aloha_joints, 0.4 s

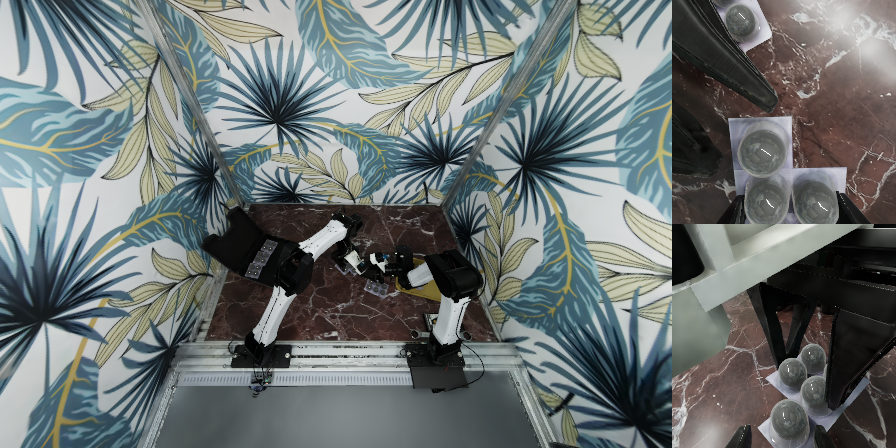R joints 15 113 35 51 -70 -24, 297 -61 81, 4 99 -16, 100 -5 -4, 34. L joints -38 134 121 -80 14 102, 321 -3 79, -22 -15 -97, -63 77 2, 50. Camera -103 63 900, 62 -2 -78, -1 -100 2
[-0.670, 2.347, 2.116, -1.397, 0.245, 1.781, 0.53, 0.260, 1.975, 0.614, 0.895, -1.227, -0.420, 0.37]

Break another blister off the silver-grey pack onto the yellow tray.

[-0.670, 2.347, 2.116, -1.397, 0.245, 1.781, 0.50, 0.316, 2.017, 0.632, 1.002, -1.139, -0.347, 0.37]
